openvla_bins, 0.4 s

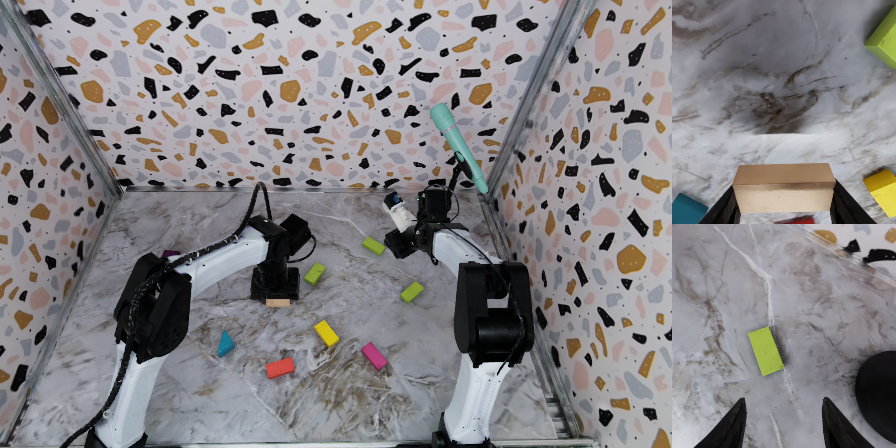R 154 35 1016, -32 4 95, 84 -45 30, 54. L -137 179 943, -3 64 77, 100 1 3, 58. Camera 897, 3 -64 -77

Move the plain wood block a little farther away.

115 118 149 106 122 94 145 126 140 140 128 127 129 140
